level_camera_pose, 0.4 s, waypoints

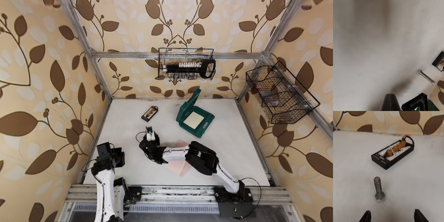R -110 819 471, -18 30 94, 98 2 18, 49. L -262 799 323, 11 80 59, -13 -57 81, 0. Camera 893, 0 77 63, 100 0 0
R473705368482530594598502518049 L434700331511580559487443581000

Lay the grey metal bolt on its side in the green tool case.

R467705369482527595598498519050
